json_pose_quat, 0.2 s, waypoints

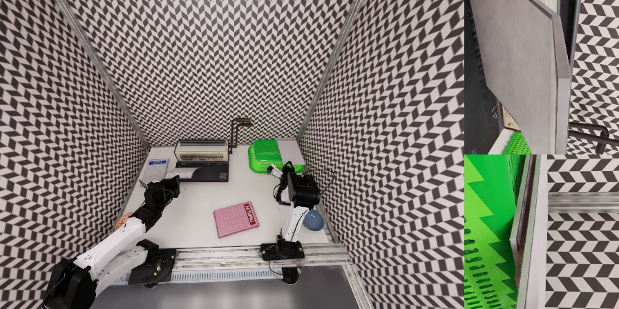R 430 -432 117, 91 -41 -5, 5 -2 100, 35. L 320 201 201, 94 -20 -28, 29 2 96, 2. Camera -126 -61 883, 65 -3 -76, -5 -100 0
{"right": {"position": [0.430, -0.432, 0.117], "rotation": [0.578, 0.608, 0.396, 0.374], "gripper": 0.035}, "left": {"position": [0.320, 0.201, 0.201], "rotation": [0.479, 0.603, 0.527, 0.358], "gripper": 0.002}}

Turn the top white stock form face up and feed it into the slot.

{"right": {"position": [0.437, -0.427, 0.113], "rotation": [0.576, 0.600, 0.409, 0.376], "gripper": 0.036}, "left": {"position": [0.317, 0.257, 0.231], "rotation": [0.444, 0.617, 0.544, 0.354], "gripper": 0.000}}
